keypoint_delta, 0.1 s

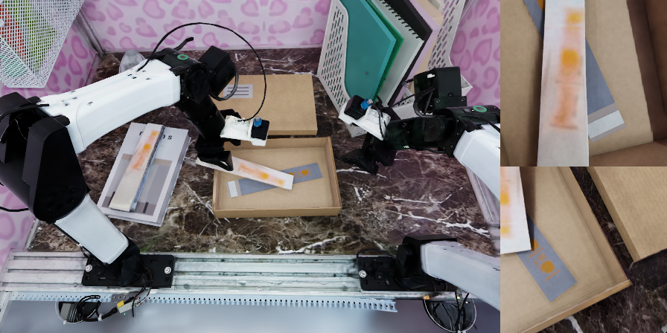R 197 550 365, -59 71 38, 41 -13 90, 89. L -65 577 356, 34 93 -12, -21 -5 -98, 67. Camera 713, -4 87 49, 100 4 0

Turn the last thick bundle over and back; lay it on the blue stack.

R500500500498500495501499504 L485526503528502519529478528
